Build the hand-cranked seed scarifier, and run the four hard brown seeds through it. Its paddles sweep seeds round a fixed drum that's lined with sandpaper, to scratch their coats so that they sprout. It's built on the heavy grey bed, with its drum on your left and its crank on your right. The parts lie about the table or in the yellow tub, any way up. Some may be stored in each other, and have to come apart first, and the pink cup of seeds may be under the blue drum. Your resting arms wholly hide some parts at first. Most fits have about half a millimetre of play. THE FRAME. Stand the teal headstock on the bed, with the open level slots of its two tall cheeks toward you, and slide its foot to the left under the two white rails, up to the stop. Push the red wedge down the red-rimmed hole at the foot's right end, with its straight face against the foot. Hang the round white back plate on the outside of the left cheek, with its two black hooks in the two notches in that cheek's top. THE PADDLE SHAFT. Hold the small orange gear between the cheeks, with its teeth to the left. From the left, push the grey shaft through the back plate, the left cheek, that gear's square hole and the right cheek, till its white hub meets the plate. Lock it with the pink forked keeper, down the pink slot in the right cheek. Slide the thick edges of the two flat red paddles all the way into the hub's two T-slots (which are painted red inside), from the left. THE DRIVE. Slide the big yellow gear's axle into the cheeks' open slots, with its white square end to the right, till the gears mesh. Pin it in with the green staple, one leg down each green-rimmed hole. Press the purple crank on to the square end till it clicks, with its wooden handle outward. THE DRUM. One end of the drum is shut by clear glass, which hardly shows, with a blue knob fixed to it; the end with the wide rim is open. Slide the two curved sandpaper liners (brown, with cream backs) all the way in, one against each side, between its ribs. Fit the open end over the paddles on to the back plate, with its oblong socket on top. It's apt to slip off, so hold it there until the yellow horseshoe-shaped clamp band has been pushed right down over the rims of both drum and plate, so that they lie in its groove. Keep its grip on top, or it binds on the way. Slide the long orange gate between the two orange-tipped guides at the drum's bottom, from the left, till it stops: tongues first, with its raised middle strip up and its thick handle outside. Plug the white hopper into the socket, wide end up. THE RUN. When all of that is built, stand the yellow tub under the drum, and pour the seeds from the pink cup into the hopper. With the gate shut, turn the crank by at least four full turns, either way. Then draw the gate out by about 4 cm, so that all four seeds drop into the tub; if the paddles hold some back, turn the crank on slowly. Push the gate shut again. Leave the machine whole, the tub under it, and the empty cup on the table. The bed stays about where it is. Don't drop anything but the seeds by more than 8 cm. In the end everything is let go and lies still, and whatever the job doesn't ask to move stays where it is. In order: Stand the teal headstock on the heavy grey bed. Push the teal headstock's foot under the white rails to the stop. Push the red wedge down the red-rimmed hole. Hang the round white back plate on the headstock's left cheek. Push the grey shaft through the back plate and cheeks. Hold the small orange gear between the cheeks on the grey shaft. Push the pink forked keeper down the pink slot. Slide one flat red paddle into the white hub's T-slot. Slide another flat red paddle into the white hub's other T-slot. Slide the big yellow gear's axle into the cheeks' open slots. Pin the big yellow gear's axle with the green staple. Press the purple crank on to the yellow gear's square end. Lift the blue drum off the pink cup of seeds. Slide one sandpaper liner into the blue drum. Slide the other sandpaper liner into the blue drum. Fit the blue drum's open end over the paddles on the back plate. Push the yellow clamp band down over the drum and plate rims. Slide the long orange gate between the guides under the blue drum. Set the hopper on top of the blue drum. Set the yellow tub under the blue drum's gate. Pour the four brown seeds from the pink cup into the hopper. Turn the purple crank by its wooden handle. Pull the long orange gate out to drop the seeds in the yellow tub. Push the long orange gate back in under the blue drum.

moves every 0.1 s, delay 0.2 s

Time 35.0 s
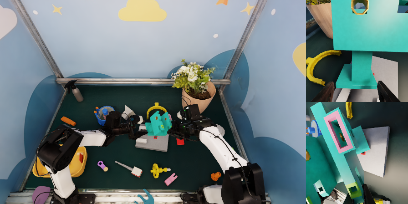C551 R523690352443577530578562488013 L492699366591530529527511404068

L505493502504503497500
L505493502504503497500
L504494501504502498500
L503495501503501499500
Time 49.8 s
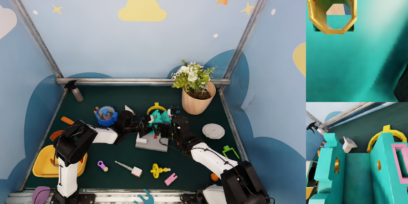C551 R511690364445547569580553528094 L506702370592527528525514404036

hold
R500500500500500500460
R500500500500500500460
R500501500500500500460
R501502499499499500460 L501500498
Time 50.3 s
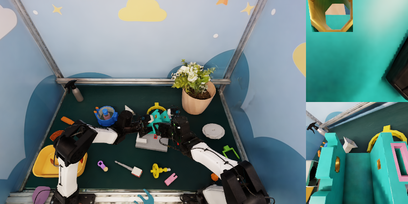C551 R511690364445547569580553528075 L506701371592527529526514404036

R501502499499499500460 L501500498
R501502499499499500460
R501502499
R501502499
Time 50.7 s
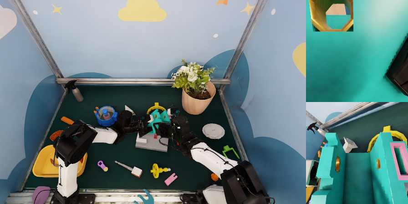C551 R511690364445547569580553528074 L506701371592527529526514405036

R500502499
R500502499
R500502498
R500502498
R499502499
R500501499
R500502499
R500501499
hold
R499501499
R499501498
R499501499
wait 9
L500499499500501500520
L500499499500501500520
L500499499500501500519
L496505505497496502500
R502501500 L494508508496495503500
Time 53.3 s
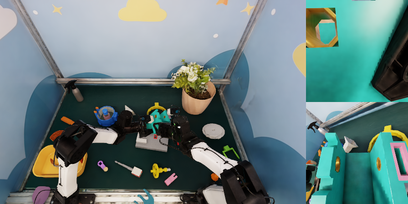C551 R511690364444547568580553529074 L507700369594524525522516404054

R502501500 L494508508496495503500
R502501500 L482505504496495503500
R502501500 L471502500497495503500
R502501500 L459498494497496502500
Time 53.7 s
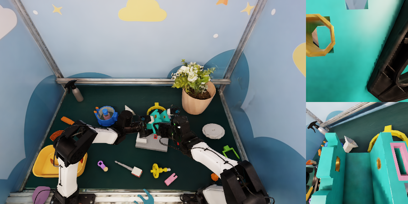C551 R511690364444547568580553530074 L507699368594524525521517404055

L452499491497497502500
L466505492496499502500
L468506490495497504500
L465506487493495505500
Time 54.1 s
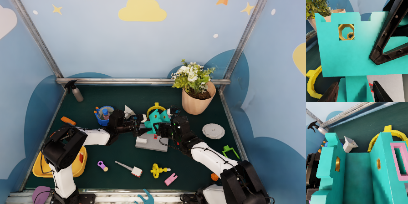C551 R511690364444547568580553529074 L496695368593524529526517405055

L463507486492494506500
L459504489489489507500
L458505489486486509500
L465513490486487509500
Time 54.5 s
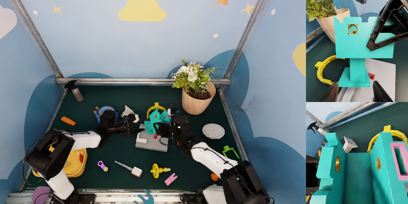C551 R511690364444547568580553528074 L488691365591526532529516406055

L461515492484484510500
L458519492481481511500
L461522492481483510500
L459517491482482510500
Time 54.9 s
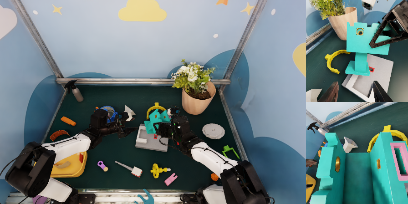C551 R511690364444547568580553528074 L478685362585531541539513409055

L456519490480481511500
L461521490481483510500
L458517490481482510500
L456515490480481511500
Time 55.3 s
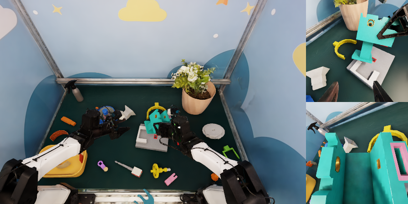C551 R511690364444547569580553529074 L467682359576541550552508415055

L461513492483483509500
L459506492484482509500
L457507490482481510500
L461509491483483509500
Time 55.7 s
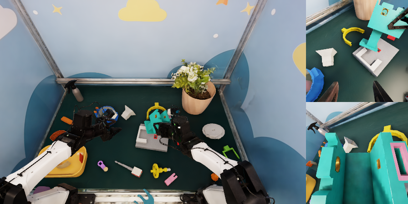C551 R511690364444547569580553529074 L456681357565552556564503423055

L459506489483483509500
L456507486482482509500
L460508488483484508500
L459505487483483509500
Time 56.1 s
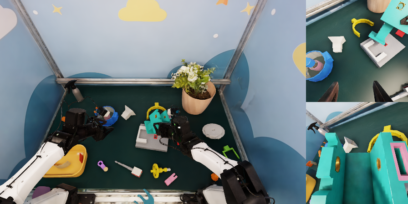C551 R511690364444547569580553529074 L447678355555560559573500431055

L457506485482483509500
L461507486483485508500
L459505484483484509500
L458505482481484509500
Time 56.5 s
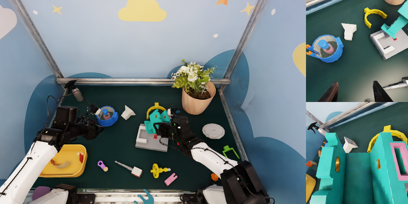C551 R511690364444547569580553529074 L435674352540570559584499445055

L462505484483485508500
L463507485483486508500
L468512484482488507500
L469511485483489506500
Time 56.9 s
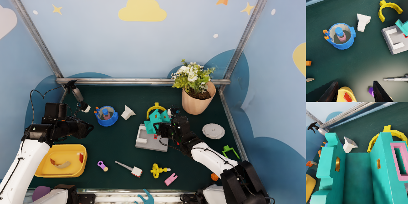C551 R511690364444547569580553529074 L424670349527577558591500458055

L473510487485491506500
L479510488487493505500
L483510490488494504500
L484510491489495504500
